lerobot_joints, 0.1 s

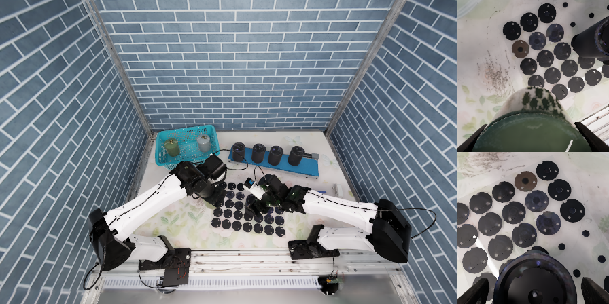R joints 48 66 36 -23 -2 -3, 192 -77 101, 35 46 -81, 79 -61 -1, 86. L joints -51 75 73 -70 -4 -15, 185 101 202, 25 -17 -95, -58 -82 0, 78. Camera -154 53 883, 63 -3 -78, -6 -100 -1
{"right_j1.pos": 48.3, "right_j2.pos": 65.9, "right_j3.pos": 35.8, "right_j4.pos": -23.2, "right_j5.pos": -1.7, "right_j6.pos": -2.9, "right_grip.pos": 95, "left_j1.pos": -50.8, "left_j2.pos": 75.4, "left_j3.pos": 73.2, "left_j4.pos": -69.8, "left_j5.pos": -4.4, "left_j6.pos": -14.7, "left_grip.pos": 87}

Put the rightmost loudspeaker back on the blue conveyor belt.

{"right_j1.pos": 48.3, "right_j2.pos": 66.8, "right_j3.pos": 33.0, "right_j4.pos": -19.3, "right_j5.pos": -1.8, "right_j6.pos": -2.9, "right_grip.pos": 96, "left_j1.pos": -50.8, "left_j2.pos": 75.4, "left_j3.pos": 73.2, "left_j4.pos": -69.8, "left_j5.pos": -4.4, "left_j6.pos": -14.7, "left_grip.pos": 74}
